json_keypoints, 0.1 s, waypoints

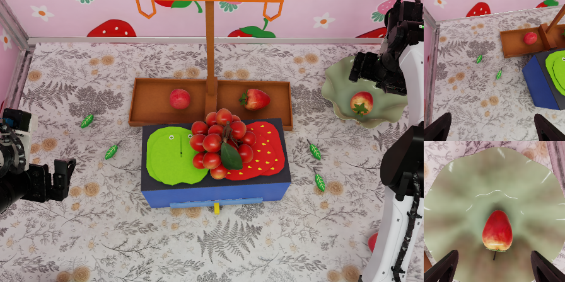R 524 -398 114, 25 -9 -97, -35 -94 -1, 85. L 253 305 263, 70 -11 -71, -17 -99 -1, 96. Camera 5 -6 867, 43 1 -90, 0 -100 -1
{"right": {"points": [494.2, -387.8, 229.5, 541.9, -349.0, 113.8, 505.4, -447.3, 113.3]}, "left": {"points": [169.6, 318.7, 348.4, 243.3, 247.9, 263.0, 263.0, 362.0, 263.8]}}

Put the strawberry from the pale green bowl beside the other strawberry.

{"right": {"points": [487.6, -388.4, 225.8, 530.9, -349.2, 108.9, 493.4, -446.0, 108.6]}, "left": {"points": [169.6, 319.6, 347.9, 243.1, 248.0, 262.9, 263.7, 361.9, 263.5]}}
